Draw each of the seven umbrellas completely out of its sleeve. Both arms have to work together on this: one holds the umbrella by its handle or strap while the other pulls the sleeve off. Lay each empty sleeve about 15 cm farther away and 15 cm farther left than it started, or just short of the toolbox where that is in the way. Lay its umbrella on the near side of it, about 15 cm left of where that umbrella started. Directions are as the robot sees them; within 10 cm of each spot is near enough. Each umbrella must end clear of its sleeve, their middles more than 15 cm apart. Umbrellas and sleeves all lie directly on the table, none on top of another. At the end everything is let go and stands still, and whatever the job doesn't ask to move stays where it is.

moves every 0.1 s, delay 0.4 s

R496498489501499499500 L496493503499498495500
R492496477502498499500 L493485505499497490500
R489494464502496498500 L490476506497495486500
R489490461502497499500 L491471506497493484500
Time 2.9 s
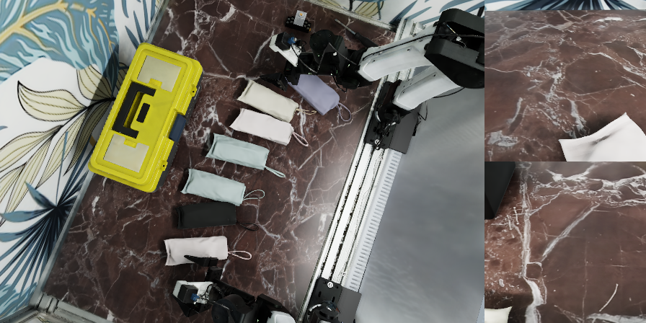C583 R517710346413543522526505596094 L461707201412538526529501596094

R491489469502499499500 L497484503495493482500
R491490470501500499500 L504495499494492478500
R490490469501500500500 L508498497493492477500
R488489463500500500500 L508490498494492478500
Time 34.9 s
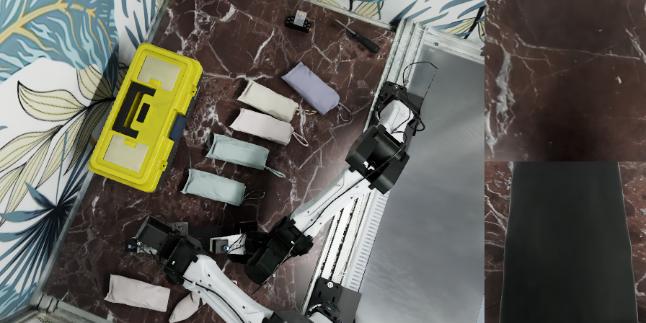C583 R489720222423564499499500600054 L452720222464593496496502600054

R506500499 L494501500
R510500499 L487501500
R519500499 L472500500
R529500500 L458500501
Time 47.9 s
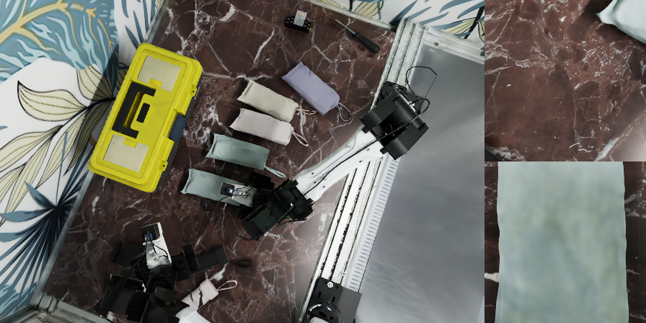C583 R501723253446583514525501597083 L458696222490589545597499524093

R501509500501500499460 L513493509504515500500
R500504500500500499460 L514493509504515500500
R500502500500500500460 L514493508505515500500
R500502500500500500460 L515494507505515499500
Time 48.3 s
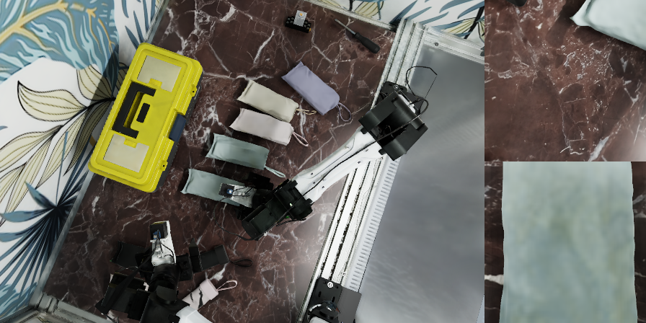C583 R501725253446583513525501597065 L461696223495588547599500512093

R500502500500500500460 L515494507505515499500
R500500500 L515494508504515499500
R500498500 L517494508504516499500
R502485502500496500490 L517494508505516499500
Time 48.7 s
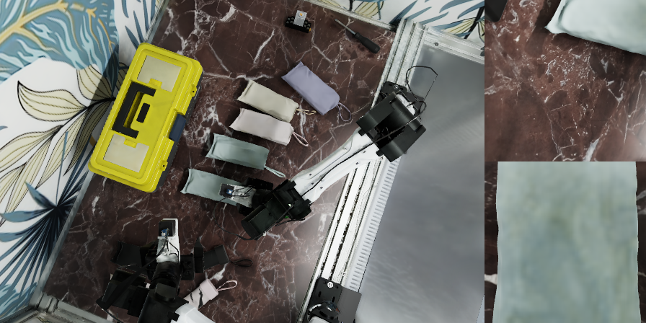C583 R501725253446583513524500597052 L464696225501587549600500499093

R504472504500492500490 L518494507505515499500
R508463506500487500490 L518494506505515498500
R510455508499482500490 L518494506505514498500
R511451508498478502490 L518494507505514498500
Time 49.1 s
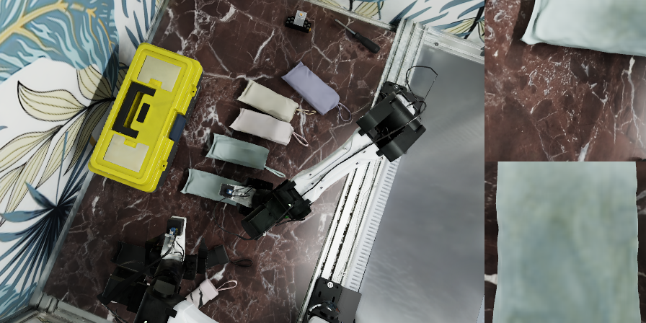C583 R501725253446583513524500597052 L467695227508586550599500486093

R509449506498476504490 L519495506504514498500
R506450505497474506490 L520495507504514497500
R504452503495472508490 L520495507504514497500
R504456504494471509490 L521495506505513497500
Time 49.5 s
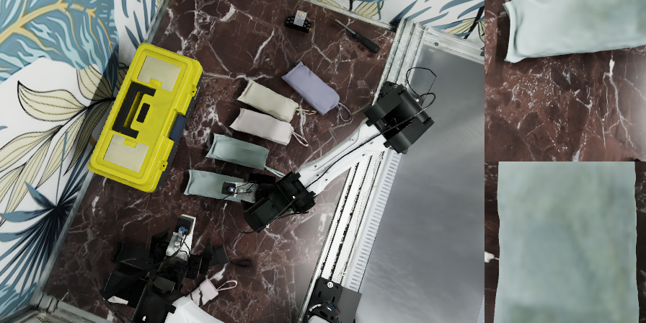C583 R505722257450586507510497599052 L471695228514585550596500474093

R505458504494470509490 L522495505505513497500
R504459502494469510490 L522496505504512497500
R505460500493468510490 L524497505504512496500
R506463499493468511490 L526498504503511496500
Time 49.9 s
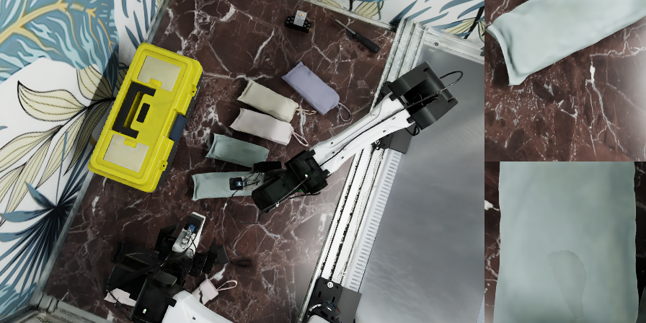C583 R511717263453588495485498599052 L475696230521584549592500462093

R507464499493468511490 L527500503503510495500
R507466499493469510490 L529501502503509495500
R506467497493471510490 L528498502503508496500
R505469495493476510490 L523495501503506497500
